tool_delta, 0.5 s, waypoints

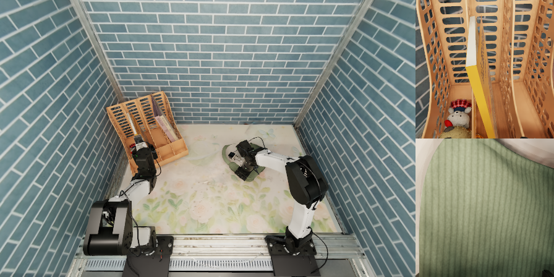R 213 852 478, 1 97 25, 64 -20 74, 84. L -318 674 512, -43 20 88, 90 1 43, 50. Camera 882, 0 77 64, 100 -1 0

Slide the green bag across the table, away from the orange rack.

R507613526502501495501 L502500497500500500501
